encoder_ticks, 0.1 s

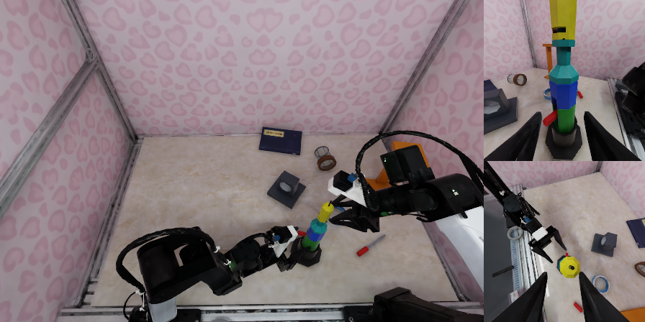R joints 16 65 79 -77 -35 -47, 194 -148 296, 19 66 -72, 95 -31 -3, 46. L joints -63 103 24 77 3 0, 186 -84 146, 40 -91 -4, -92 -40 1, 62. Camera -108 85 871, 63 -1 -78, -1 -100 0
2233,2785,2947,1176,1646,1517,46,1328,3218,2326,2919,2087,2049,62

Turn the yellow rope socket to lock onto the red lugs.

2257,2773,2900,1264,1668,1570,45,1327,3234,2371,2894,2086,2048,62
